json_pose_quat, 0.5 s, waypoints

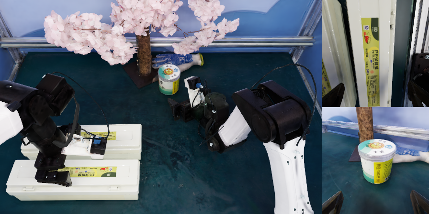R 475 -86 51, 85 48 -21, 49 -87 0, 96. L 173 213 147, -2 -16 -99, -100 3 1, 97. Camera -127 -5 739, 63 -1 -78, -1 -100 0
{"right": {"position": [0.475, -0.086, 0.051], "rotation": [0.159, -0.751, -0.199, -0.610], "gripper": 0.096}, "left": {"position": [0.173, 0.213, 0.147], "rotation": [0.064, 0.693, -0.716, 0.052], "gripper": 0.097}}

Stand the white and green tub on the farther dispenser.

{"right": {"position": [0.528, -0.060, 0.039], "rotation": [0.158, -0.759, -0.196, -0.600], "gripper": 0.097}, "left": {"position": [0.172, 0.294, 0.156], "rotation": [0.058, 0.755, -0.650, 0.055]}}
